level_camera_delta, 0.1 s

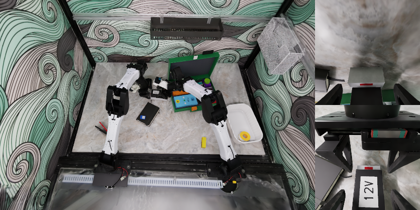R -8 897 623, -79 60 9, 10 0 99, 67. L -61 919 632, 37 93 -3, 12 -2 99, 74. Camera 956, -1 86 51, 100 1 0

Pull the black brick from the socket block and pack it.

R489506502500501499499 L504517498498500499501
